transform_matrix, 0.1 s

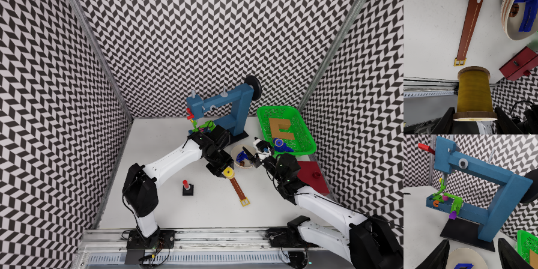R 328 -140 250, 86 51 -4, 49 -80 34, 64. L 227 -33 193, -12 -54 -83, 59 -72 38, 45. Camera -120 72 884, 63 1 -78, -1 -100 -2
right matrix: -0.135 0.492 0.860 0.328 0.310 -0.803 0.509 -0.140 0.941 0.335 -0.044 0.250; gripper: 0.064
left matrix: 0.799 0.590 -0.121 0.227 0.447 -0.715 -0.538 -0.033 -0.404 0.375 -0.834 0.193; gripper: 0.045

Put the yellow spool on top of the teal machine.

right matrix: -0.272 0.502 0.821 0.298 0.358 -0.739 0.570 -0.119 0.893 0.449 0.021 0.250; gripper: 0.070
left matrix: 0.833 0.553 0.023 0.256 0.451 -0.652 -0.609 -0.020 -0.322 0.518 -0.793 0.220; gripper: 0.000
